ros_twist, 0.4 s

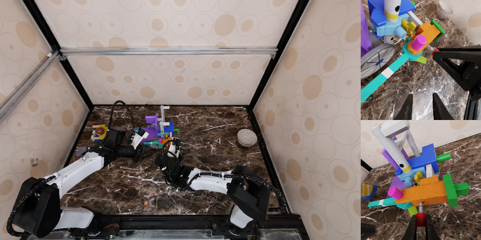R 308 -2 151, 90 19 -39, 4 -93 -36, 13. L 290 85 153, 26 -78 -56, -70 -55 44, 27. Camera -109 -58 888, 64 -1 -77, 0 -100 1

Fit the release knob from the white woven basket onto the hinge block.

right_twist: {linear: {x: 0.001, y: 0.000, z: -0.001}, angular: {x: 0.00, y: -0.02, z: -0.02}}
right_gripper: {position: 0.007}
left_twist: {linear: {x: 0.000, y: 0.000, z: 0.000}, angular: {x: 0.00, y: 0.00, z: 0.00}}
left_gripper: {position: 0.027}
